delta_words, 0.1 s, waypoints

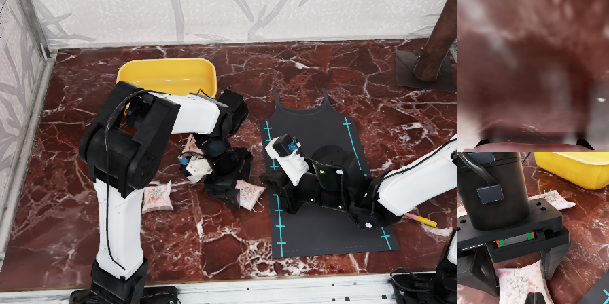R 79 805 548, -76 43 49, 57 7 82, 0. L 26 869 557, 35 93 -14, 35 1 94, 63. Camera 883, 0 79 61, 100 0 0

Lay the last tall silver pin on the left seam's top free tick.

R right 17 down 11 away 27 tipnear 15 cw 9 tipright 8 close 1 L away 1 tipaway 0 close 21
